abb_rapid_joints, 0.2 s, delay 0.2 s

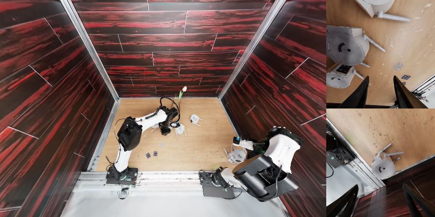R joints -54 77 67 -80 0 -113, 128 -469 160, 0 0 -100, 86 -51 0, 93. L joints -43 120 99 -72 0 26, 282 43 79, -4 5 -100, -93 -36 2, 52. Camera -58 26 795, 63 4 -78, 5 -100 -1
T_ROB_R: MoveAbsJ [-53.6,77.1,67.0,-80.2,-0.1,-113.0], vmax, fine, tool0;
T_ROB_R: g_MoveTo 93.5;
T_ROB_L: MoveAbsJ [-43.2,119.9,98.6,-72.3,-0.1,25.9], vmax, fine, tool0;
T_ROB_L: g_MoveTo 52.2;

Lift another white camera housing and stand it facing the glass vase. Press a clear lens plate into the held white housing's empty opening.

T_ROB_R: g_MoveTo 94.0;
T_ROB_L: MoveAbsJ [-46.3,111.4,87.1,-66.3,-0.1,-0.7], vmax, fine, tool0;
T_ROB_L: g_MoveTo 51.9;
